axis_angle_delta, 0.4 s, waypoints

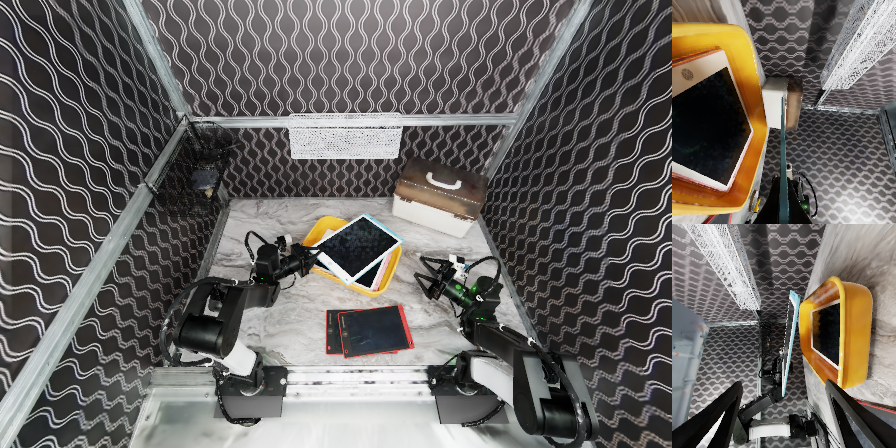R 276 -199 176, 69 72 -5, -6 -2 -100, 87. L 349 115 169, 55 -82 -12, 13 -6 99, 5. Camera -133 59 897, 63 0 -77, 0 -100 -1

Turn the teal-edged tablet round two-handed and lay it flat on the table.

right position: 1.0 0.5 -0.5; rotation: 0.14 -0.11 0.98 22.0; gripper: 8.8
left position: 1.6 0.8 1.6; rotation: -0.17 -0.25 -0.95 18.0; gripper: 0.0
